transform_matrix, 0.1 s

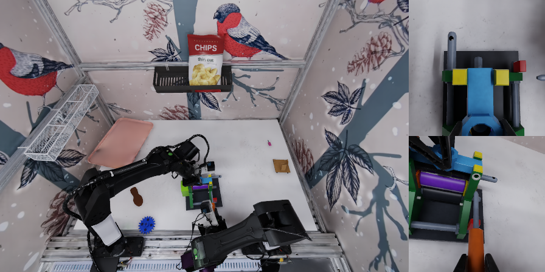R 101 -91 132, 88 -6 -47, 8 -96 28, 13. L 237 -32 138, 3 -47 -88, -100 -8 1, 34. Camera -127 -58 881, 64 0 -77, -1 -100 -1
right matrix: 0.469 0.079 0.880 0.101 0.282 -0.957 -0.064 -0.091 0.837 0.279 -0.471 0.132; gripper: 0.013
left matrix: 0.077 -0.997 0.031 0.237 -0.878 -0.082 -0.472 -0.032 0.473 0.009 -0.881 0.138; gripper: 0.034

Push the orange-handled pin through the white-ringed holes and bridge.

right matrix: 0.469 0.074 0.880 0.114 0.271 -0.960 -0.063 -0.091 0.841 0.268 -0.471 0.130; gripper: 0.000
left gripper: 0.000
